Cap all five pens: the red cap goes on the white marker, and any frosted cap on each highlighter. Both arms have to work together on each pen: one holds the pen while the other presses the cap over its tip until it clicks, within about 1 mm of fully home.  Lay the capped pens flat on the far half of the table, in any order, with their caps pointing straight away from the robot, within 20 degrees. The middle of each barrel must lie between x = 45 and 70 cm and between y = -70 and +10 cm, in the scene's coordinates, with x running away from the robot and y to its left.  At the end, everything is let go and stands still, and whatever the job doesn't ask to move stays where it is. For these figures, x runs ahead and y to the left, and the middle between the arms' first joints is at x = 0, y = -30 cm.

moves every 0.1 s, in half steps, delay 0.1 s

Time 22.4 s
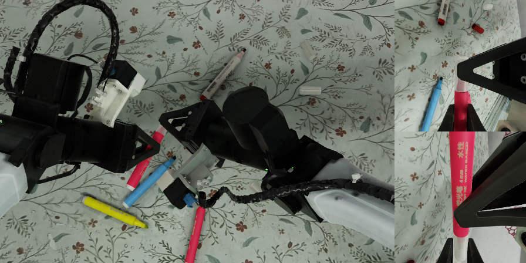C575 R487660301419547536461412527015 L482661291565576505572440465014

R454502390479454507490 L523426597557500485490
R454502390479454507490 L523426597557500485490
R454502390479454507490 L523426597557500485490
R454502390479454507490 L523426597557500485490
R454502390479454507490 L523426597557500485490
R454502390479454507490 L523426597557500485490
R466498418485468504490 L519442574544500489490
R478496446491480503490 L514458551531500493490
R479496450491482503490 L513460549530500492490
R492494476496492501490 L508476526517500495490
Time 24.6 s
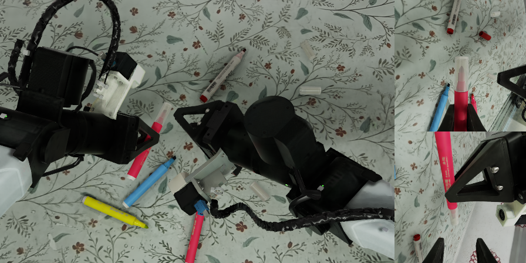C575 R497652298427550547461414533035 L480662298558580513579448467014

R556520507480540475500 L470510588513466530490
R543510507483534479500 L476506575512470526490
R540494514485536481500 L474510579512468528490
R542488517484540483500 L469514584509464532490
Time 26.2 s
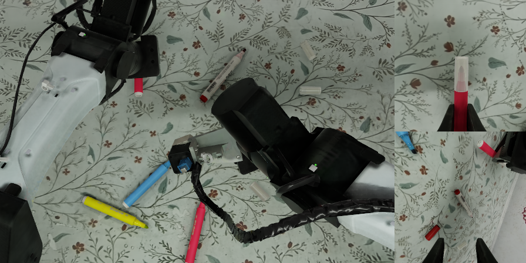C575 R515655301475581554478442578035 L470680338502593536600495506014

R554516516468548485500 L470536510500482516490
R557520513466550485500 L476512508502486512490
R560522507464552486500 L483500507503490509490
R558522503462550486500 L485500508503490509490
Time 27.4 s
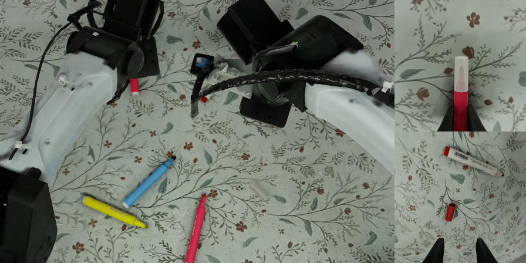C575 R530662309503598521541480589035 L466684339492593536599503514014

R529532480461542506500
R523534479465538507500
R516534476471526504500
R512532478478514501500
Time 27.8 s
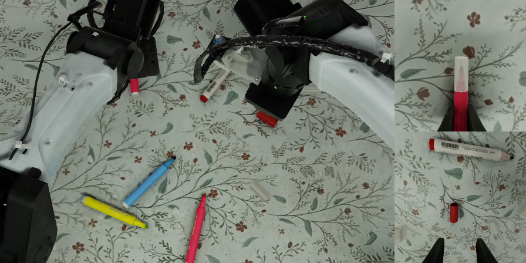C575 R533667309500600509558493581035 L466685339492593536599503514014

R509530479482506497500
R511532479484504496500
R516536478485502494500
R516540476485502494500
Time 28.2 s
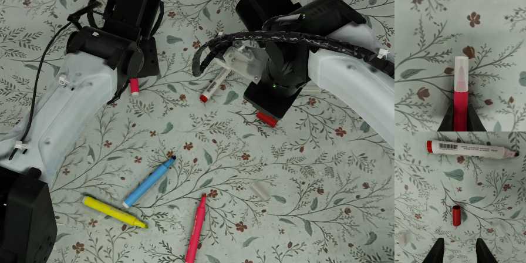C575 R532669308499600508561494579035 L466685339492593536599503514014

R516538478485500494500
R515536480485500494500
R515530482485500494500
R515526480485500494500
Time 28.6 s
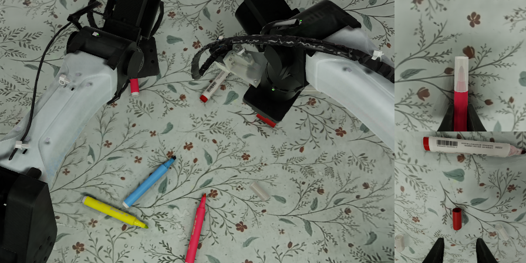C575 R532671309499600508561494579035 L466685339492593536599503514014

R518522478485500494500
R518520476485500494500
R518520476485500494500
R516520476485500494500
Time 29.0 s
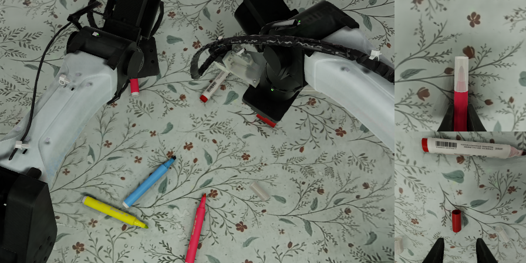C575 R532672309499600508561495579035 L466685339492593536599503514014

R515518480487500494500
R515512482489500494500
R512504488492500497500
R505500493
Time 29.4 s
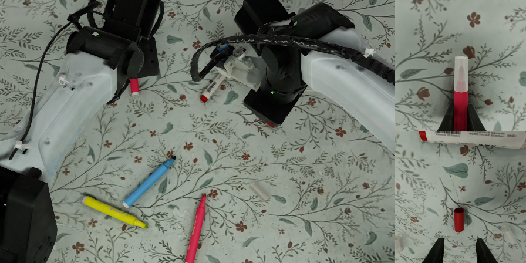C575 R534674306501600502561497579035 L466685339492593536599503514014

R503498496
hold
hold
hold
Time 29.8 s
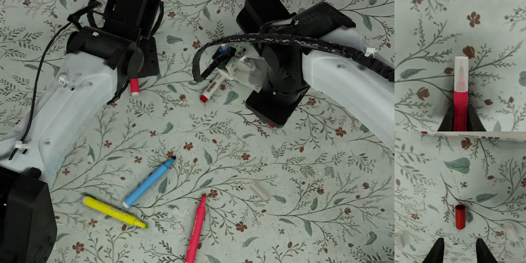C575 R534674306501600501561498579035 L466685339493593536599503514014

hold
R502516498
R505532497
R502528500
R499528508
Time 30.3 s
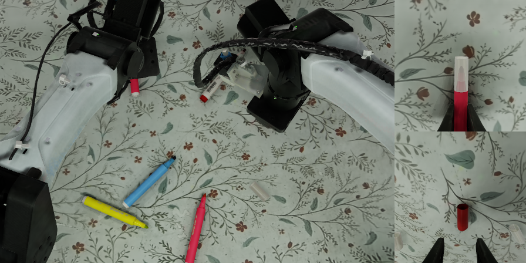C575 R536678303503600499561499579035 L466685339493593536599502514014

R494526515508498503500
R496532512506498503500
R496530510
R496526512
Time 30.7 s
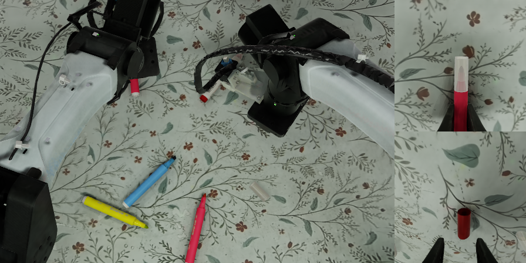C575 R536682303502600500560499580035 L466685339493593536599502514014

R496522512
R496516514
R496516512
R496518510
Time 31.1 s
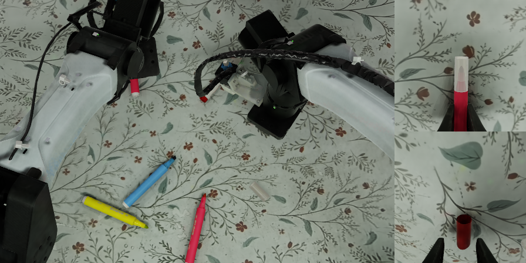C575 R536684304502600500560499580035 L466685339493593536599502514014

R497518508
R497514508
R496510510
R496506510
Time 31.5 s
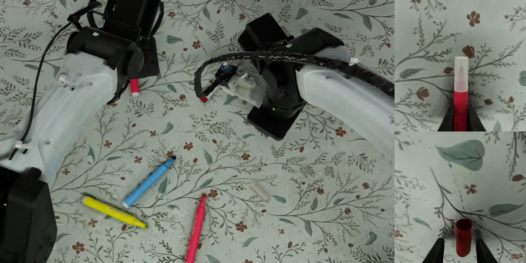C575 R536686304502600500560499580035 L466685339493593536599502514014

R497506508
R497506508
R499506508
R499504506
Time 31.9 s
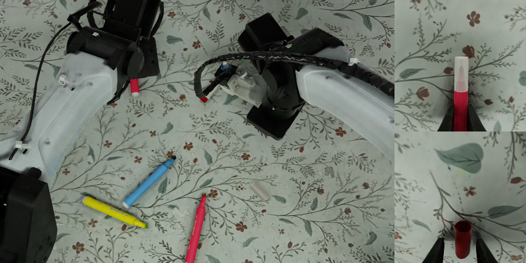C575 R536686304501600501560498580035 L466685339493593536599502514014

R499502504
hold
hold
hold
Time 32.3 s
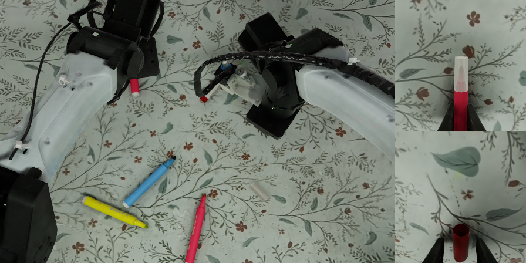C575 R536686305501600502560498580035 L466685339493593536599502514014

hold
R500500500500500500465 L500498500500500500523
R500500500500500500465 L500496500500500500523
R500484498503494496485 L500488500500500500518
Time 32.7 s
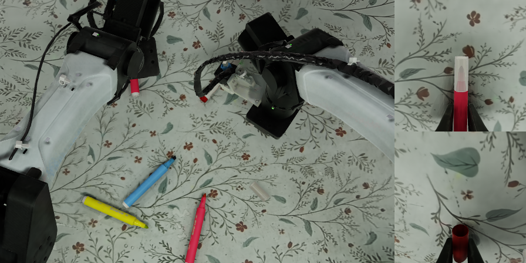C575 R536686305501600502560498580015 L466685338493593535599503514035

R498468498507488495486 L500480502
R495452493514476490486 L502468502500502500500
R491438491522464489490 L502456502
R486428488528456488490 L510434502504508499500
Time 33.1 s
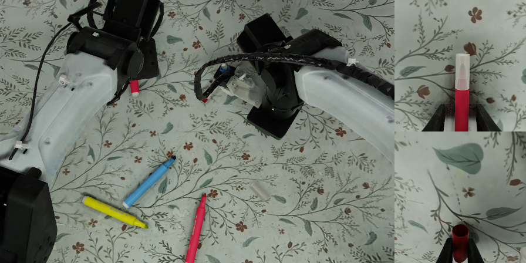C575 R536685304504600504553494584015 L466684338492594534599503514036

R486428488532454489490 L514418498504514499500
R487438494534454491490 L524410490506520499500
R486446496536454491490 L534408487508526499500
R486450500535454493490 L544420480508528499500
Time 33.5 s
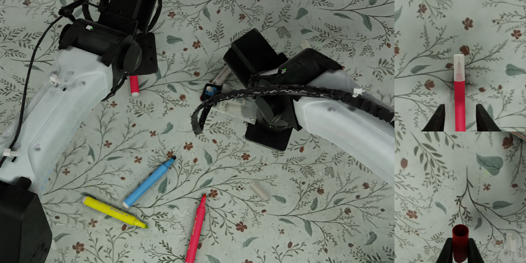C575 R534678301507598517532482593015 L468675337495593537600502508036

R482450501539454496490 L544438475504530501500
R477448505540454500490 L543460468502530500500
R475450504540452502490 L539474468500530502500
R472448508542452504490 L539480468502530500500
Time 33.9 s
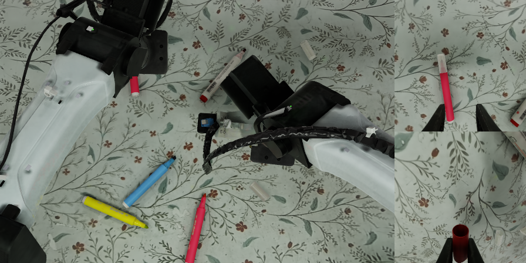C575 R533675298504595530509470595015 L475667333501592539600502494036

R470450510542452506490 L544474475506532499500
R469450507543454509490 L548470477509532497500
R464450509543454511490 L551466484511532496500
R460448508543454513490 L553466486511530496500
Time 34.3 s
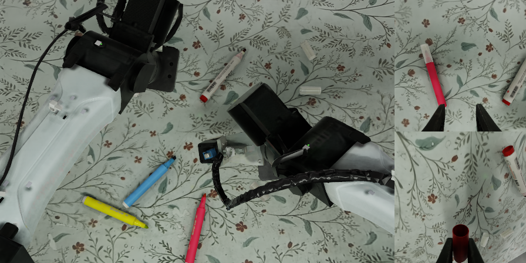C575 R531672296494590542488457590015 L481666328506592538598502480036

R460446508542454517490 L551470484511530496500
R458446508542452519490 L551474484511530496500
R457446505541452523490 L549476483511532496500
R451446503541450525490 L550478488511532494500
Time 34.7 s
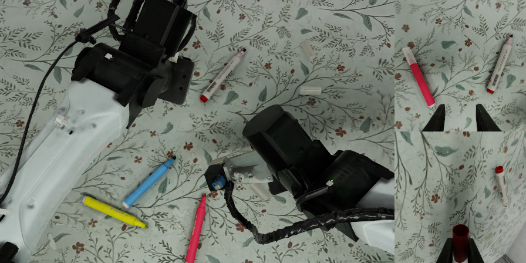C575 R529670295480584551471445578015 L488664324512592539594502466036

R449444502540450527490 L552478490511532494500
R447442502538450530490 L552480492511530494500
R447438502538450532490 L554482494511530494500
R449436502537450534490 L553486498511532494500
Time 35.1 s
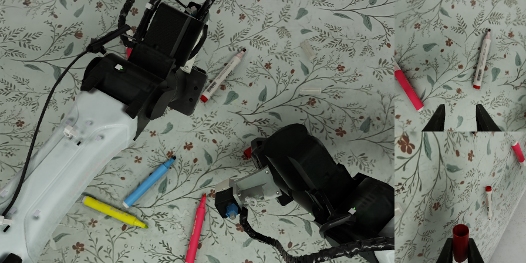C575 R525669292461576553458435563015 L495664321518591538588502453036

R449436500537450536490 L552490502511532492500
R448436496537450538490 L547500509511530492500
R448434494535450538490 L544512515509526493500
R452432497531456535490 L539526520507520495500
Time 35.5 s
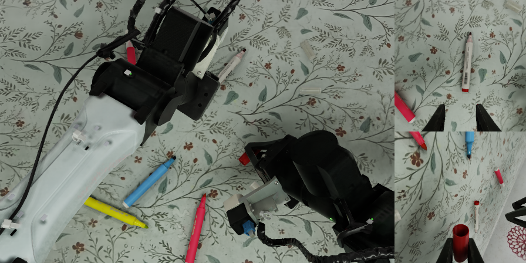C575 R521668290443566549454425548015 L500663320525589539582502443036

R455432501527466533490 L535536524505512497500
R461436502526474528490 L532542527502508498500
R467442501523480524490 L530538527502506498500
R473448504519484521490 L528528529505506497500
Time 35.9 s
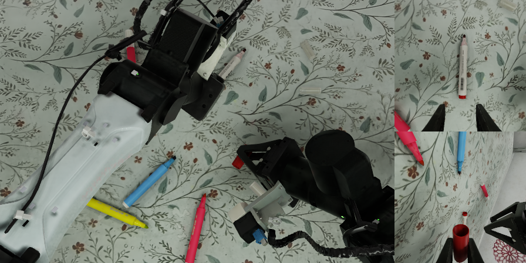C575 R518666289431558544455419537015 L503667322526589538580502440036

R479450507517488519490 L525518524505504497500
R481454507516490517490 L525518524505504497500
R483458505516490517490 L525520524505504497500
R483460503514490516490 L527526524
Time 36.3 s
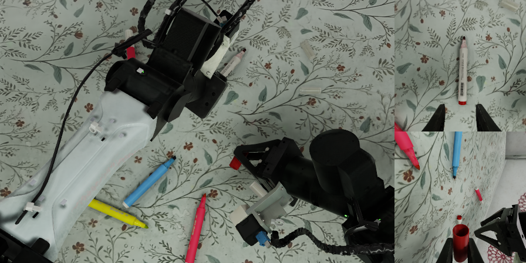C575 R516664289427555542456416533015 L504668323527588538579502439036

R483460505514490516490 L525526522
R483460505512492514490 L521522519
R485462508512494514490 L520516517
R487464508512496512490 L518512517
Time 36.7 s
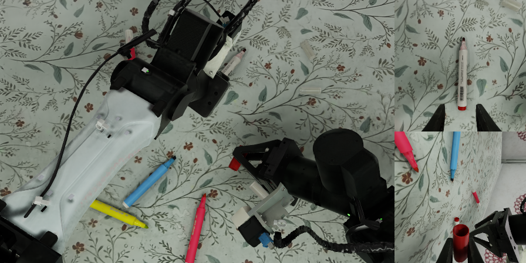C575 R516663288425553540457415531015 L505670324527588538579502439036

R487466508512498512490 L518512517
R489468508510498512490 L518512517
R489470506509498509490 L514512512
R491476505507498507490 L509508505
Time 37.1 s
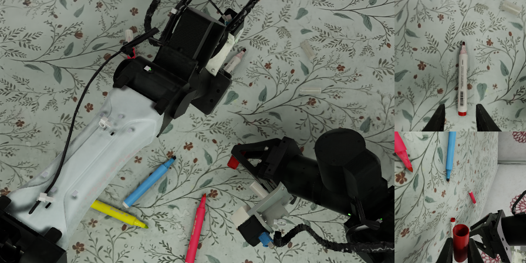C575 R515661289423549541459413528015 L506671326528588539579502439036

R495482503505500505490 L506502503
R497486504 L504496503
R498490502 L502496502
hold
